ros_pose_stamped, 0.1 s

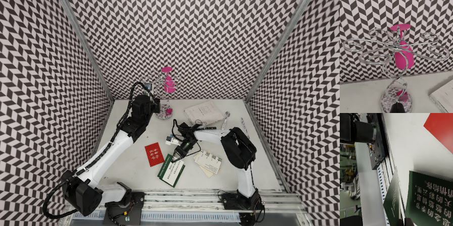R 184 52 88, -58 66 -48, 47 -21 -86, 1. L 408 152 371, 97 -14 -21, -14 -99 1, 0. Camera -99 52 871, 63 3 -78, 2 -100 -2
right_pose: {position: {x: 0.1844, y: 0.0524, z: 0.0884}, orientation: {x: -0.766, y: -0.390, z: 0.124, w: 0.496}}
right_gripper: {position: 0.0009}
left_pose: {position: {x: 0.4084, y: 0.1523, z: 0.3708}, orientation: {x: 0.777, y: -0.054, z: 0.625, w: 0.047}}
left_gripper: {position: 0.0000}

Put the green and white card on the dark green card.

right_pose: {position: {x: 0.1815, y: 0.0487, z: 0.0669}, orientation: {x: -0.771, y: -0.379, z: 0.142, w: 0.492}}
right_gripper: {position: 0.0000}
left_pose: {position: {x: 0.4085, y: 0.1523, z: 0.3710}, orientation: {x: 0.777, y: -0.054, z: 0.626, w: 0.047}}
